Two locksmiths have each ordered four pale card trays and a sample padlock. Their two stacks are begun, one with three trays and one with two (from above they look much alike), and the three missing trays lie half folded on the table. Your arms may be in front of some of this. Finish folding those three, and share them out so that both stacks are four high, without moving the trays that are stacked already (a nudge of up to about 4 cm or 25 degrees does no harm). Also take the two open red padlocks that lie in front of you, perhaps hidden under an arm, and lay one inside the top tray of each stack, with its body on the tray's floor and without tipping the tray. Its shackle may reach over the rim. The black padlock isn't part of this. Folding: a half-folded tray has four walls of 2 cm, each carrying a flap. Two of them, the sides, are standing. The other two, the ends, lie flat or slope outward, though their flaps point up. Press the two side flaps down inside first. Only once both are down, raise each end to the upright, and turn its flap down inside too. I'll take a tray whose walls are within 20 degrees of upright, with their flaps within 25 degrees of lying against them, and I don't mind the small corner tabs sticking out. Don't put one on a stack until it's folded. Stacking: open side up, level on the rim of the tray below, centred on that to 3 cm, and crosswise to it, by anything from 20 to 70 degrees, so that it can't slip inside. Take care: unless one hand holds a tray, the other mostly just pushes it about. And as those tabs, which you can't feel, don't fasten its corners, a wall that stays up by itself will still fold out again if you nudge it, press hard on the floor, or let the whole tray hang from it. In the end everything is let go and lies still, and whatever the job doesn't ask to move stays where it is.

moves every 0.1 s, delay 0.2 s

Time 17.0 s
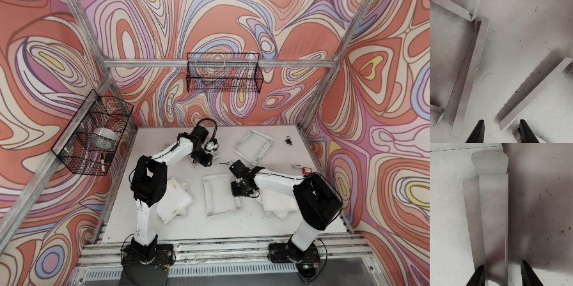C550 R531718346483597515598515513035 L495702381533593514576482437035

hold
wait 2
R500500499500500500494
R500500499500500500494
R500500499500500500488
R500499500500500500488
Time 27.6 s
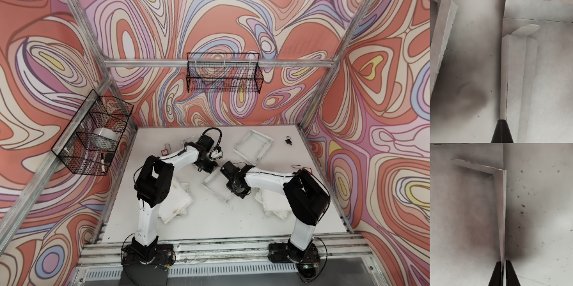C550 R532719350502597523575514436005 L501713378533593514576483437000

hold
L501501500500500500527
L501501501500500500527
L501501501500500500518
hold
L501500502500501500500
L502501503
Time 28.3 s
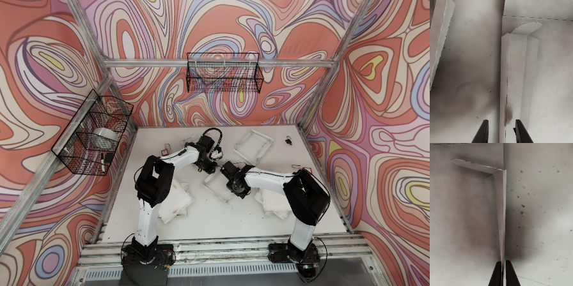C550 R532719350502597523575514436005 L501714377533593513575483437027

L503503504501502499500
L504502505
L504502506502503499500
L504503506502503499500
L503505505
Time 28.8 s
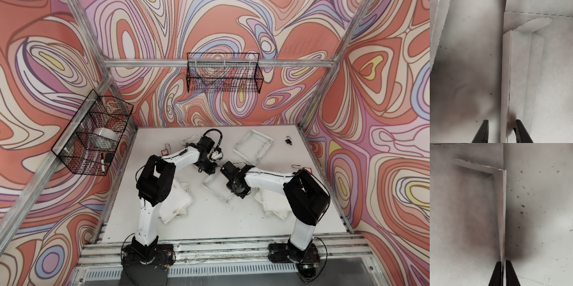C550 R532719350502597523575514436005 L501716378532594513576482437027

L502505505
L501504505
L500502504
L500501503
hold
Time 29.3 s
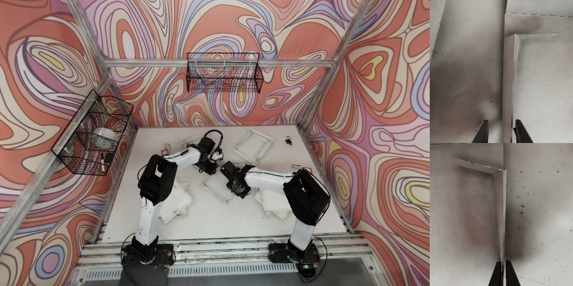C550 R532719350502597523575514436005 L502718378533594513575483436027

hold
hold
hold
L500500500500501499494
L500499500500501499494
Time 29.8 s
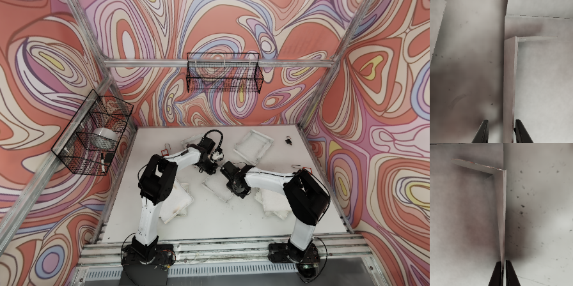C550 R532719350502597523575514436005 L502718379533593514574483435027

L501499499499501499488
L500499499499500500488
L499500500499500500490
L499500500500499500493
L499500500500499500495
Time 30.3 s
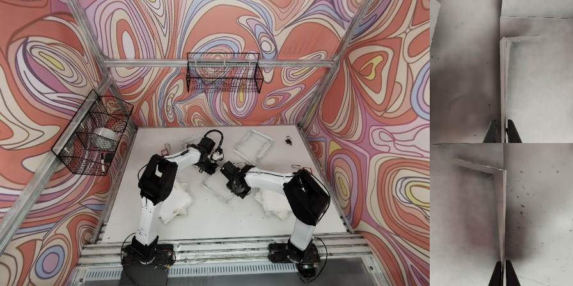C550 R532719350502597523575514436005 L502718379534593513573482434008

hold
L498500501
L498500501
L498500501500499501504
L498500501
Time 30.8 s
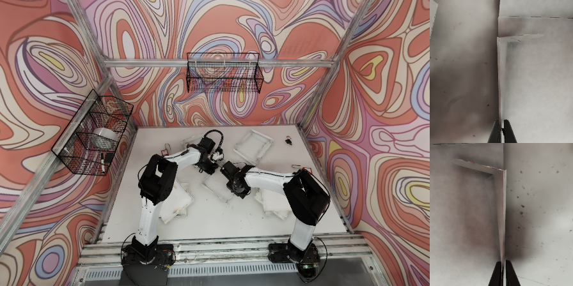C550 R532719350502597523575514436005 L503718378535593513573482434005

L498500501
L498500501
R499500500500501500500 L499500501500500501500
R499500499500502500500 L500500501500501501500
R497500498500505500500 L502499502501504501500
R496500497500508500500 L503499503502507502500
R494500495499512499500 L506499504503511503500
R492500494499514499500 L508499506503513503500
R491500493498517499500 L510499506504516503500
R490500492498519499500 L512499506505519503500
R490499491498519499500 L513499505505519503500
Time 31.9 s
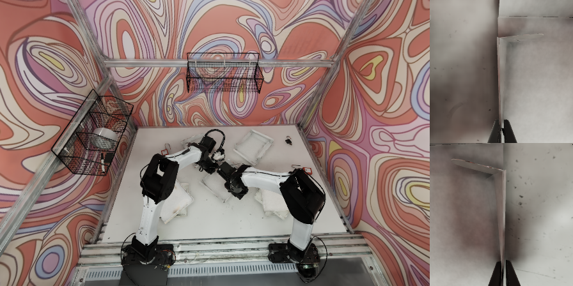C550 R529719350507597522568512427005 L503718380533594511566486426005

R492499490498519499500 L512499505505518503500
R494499491498517499500 L511499504504516502500
R495500491498515499500 L510499502504514502500
R497500492498512499500 L509499501503511501500
R499499493498510499500 L508499500502509501500
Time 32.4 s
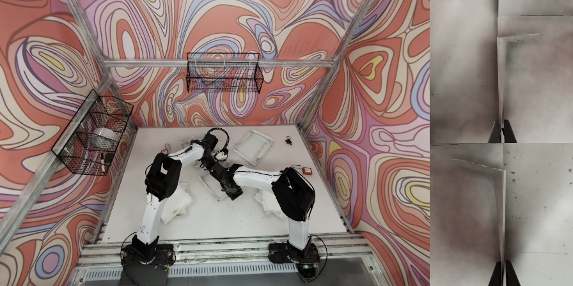C550 R525719348512597519553510416005 L505718383531594510551492414005

R501499495498507499500 L507499500502506500500
R502499495498505499500 L506499500501505500500
R503500496499504500500 L506499499501504500500
R503500496499504500500 L506499499501503500500
R503500496499503500500 L505499499
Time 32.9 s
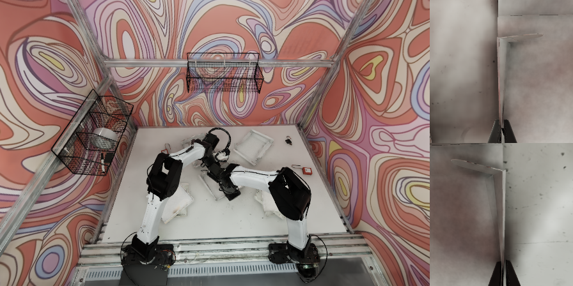C550 R524719348513597518549510413005 L506718383531595509547493412005

R504500496499503500500 L504499499
R503500497 L503499499
R503500498 L502499500
R502500498
R502500498
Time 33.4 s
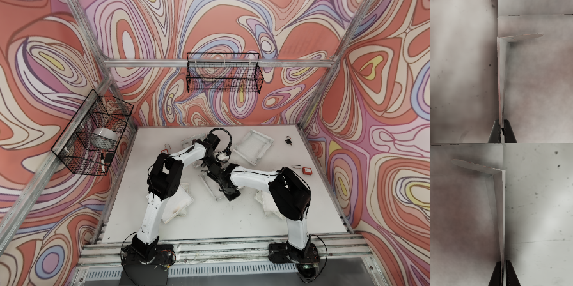C550 R524719347514597518547509412005 L507718383531595510545494411005

R501500498
hold
hold
hold
hold
hold
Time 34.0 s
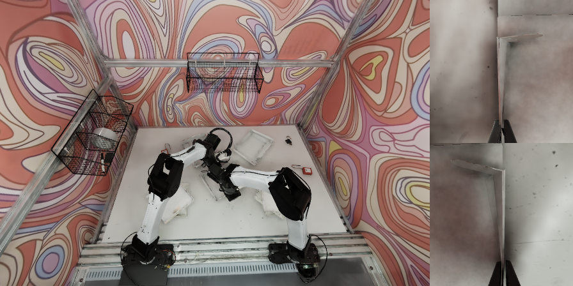C550 R524719347514597518546510412005 L508718383531595510544494410005

hold
R500499499499500500518 L500500499500500500524
R500499499499499500518 L500500499500500500524
R499499500499499500512 L500500500500500500516
R496498503
R495498504
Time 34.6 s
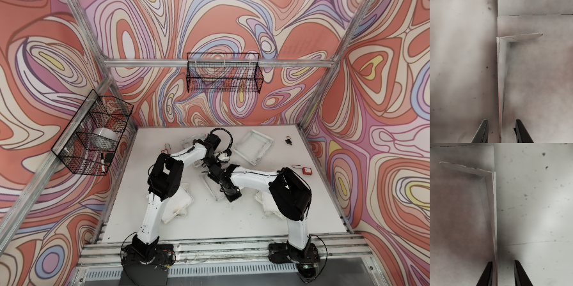C550 R526719345515598516545507411021 L508718383531595509544494410028

R495498504
R496496504 L500498500499500499500
R496494504502499501500 L500496500
R497489503503499502500 L500491501497500498500
R498485502504499502500 L500486502495500497500
R502476502505496503500 L497480503494497496500
R506469501507493503500 L492477501492494496500
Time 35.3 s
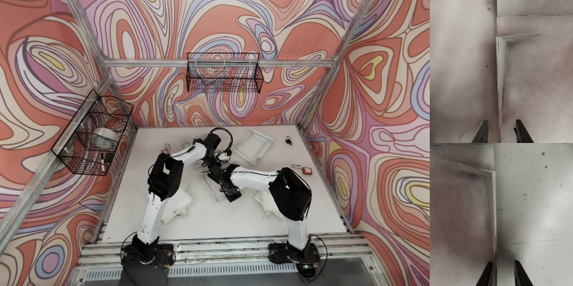C550 R525719345514598516545508411022 L508716383532595509544493410028

R514466501508486503500 L485476496490487497500
R521468502509481501500 L481474493490482497500
R527473508510474501500 L476473488491474497500
R530476515512468502500 L472467486494468497500
R531482523513462503500 L468465481497461498500
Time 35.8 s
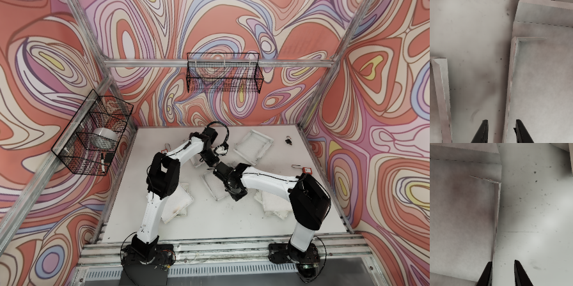C550 R530707344505597524558516420022 L503710384532595505557485419028

R527485528513456505500 L466468482499456499500
R521489535513452508500 L467477480500453500500
R516491540513449509500 L468484479501451500500
R508492545514446511500 L472488474501450501500
R501492548514444513500 L478489471501450500500
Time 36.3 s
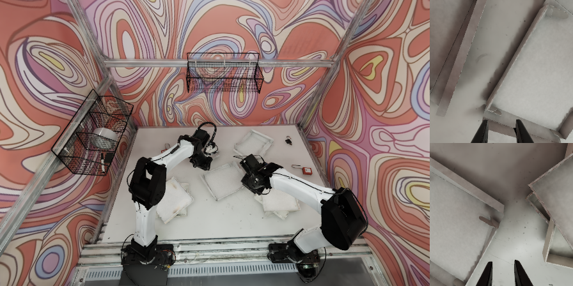C550 R548702352488595530584526452022 L491703373525596512588482457028

R493495550513445514500 L486490469502451500500
R487497554513446515500 L490493466502452499500
R481497550513450515500 L493498468502455499500
R480498542511455515500 L494502471502458499500
R481501529508463513500 L497503479502465499500
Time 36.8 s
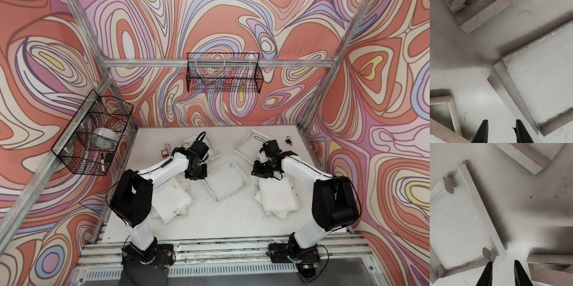C550 R552703371460589522591540504022 L485702357514597519598484510028

R482503521506470511500 L498504484503471500500
R486504511504479509500 L497503491503478500500
R488503507503485507500 L496501495504484500500
R491501504502491506500 L494499499504490500500
R492500504502494505500 L494497501504494500500
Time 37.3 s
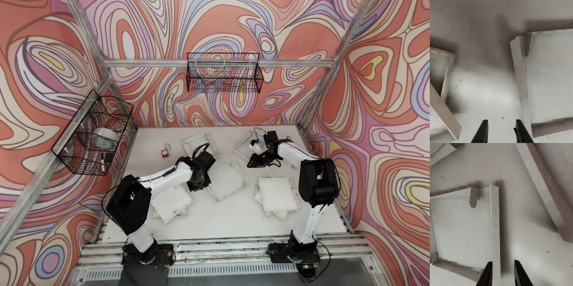C550 R549705379447584510581547534022 L487705350507598521591485540028

R494499504502496505500 L495496500503496500500
R494500505502497504500 L495495500503497500500
R494500505501498504500 L495495500503498500500
R495500505501498504500 L496496500503499501500
R495500505501498504500 L497498500
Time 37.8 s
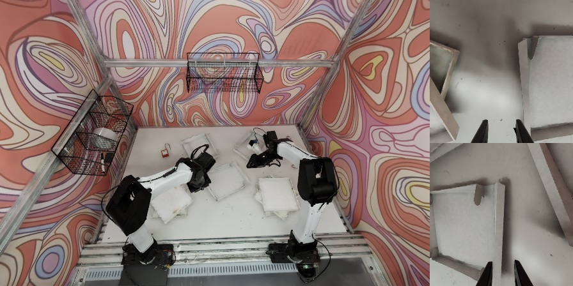C550 R548705378445583509579548537022 L486705350506597523588484544028

R497500504501499503500
R498499503
R499499503
R500499503
R500499502
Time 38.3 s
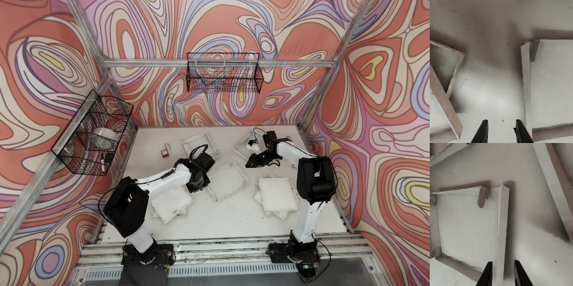C550 R547705379442581508577551538022 L485705350505597525588484544028

hold
hold
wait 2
R500503501500500499494 L501501500500500500494
R500506501500500499494 L501502500500500499494
R500514502500501499489 L502506500500499500488
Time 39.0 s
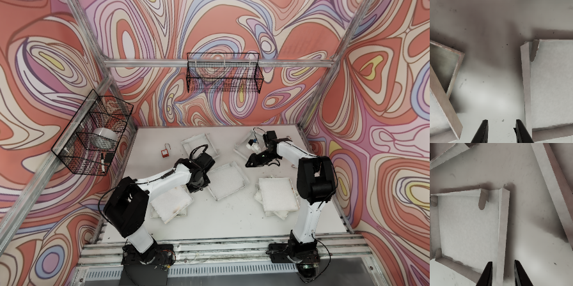C550 R547705380442581509577551539020 L485705350505597525588484544026

R500521502500502499491 L502509500500499500488
R500527500500502497493 L504511501500499500490
R500531497500502495495 L504515501499499500493
R500529496501502492500 L504518502499499500495
R499526496503502488500 L504522503
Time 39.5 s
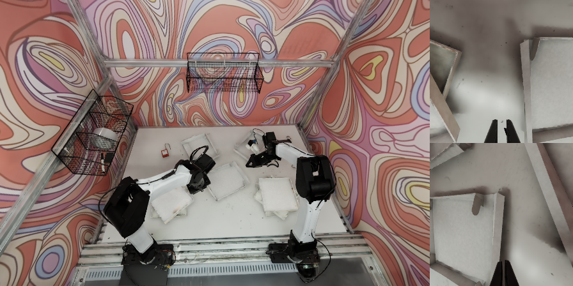C550 R547710381442581511577550539000 L486706350506596526588483544005

R497523496504502487500 L505523503
R497520495504502488500 L506522503
R500515497503502491500 L506519503
R501510498502503493500 L505517503
R501506499502503495500 L504515502
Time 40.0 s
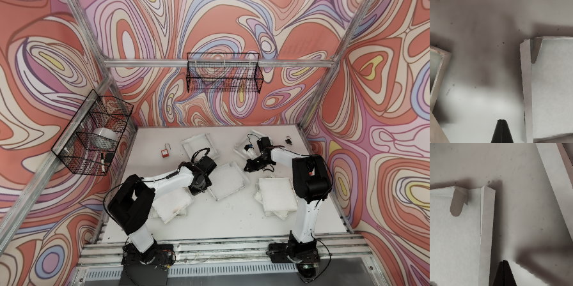C550 R545718380450586514581541542000 L488711351507596526588482544000

R501506496501502496500 L503513501
R501506494500502496500 L501511500
R502504495500502496500 L500510500
R501503495500502497500 L499510500498499502500
R501503495500501497500 L499510499498499502500
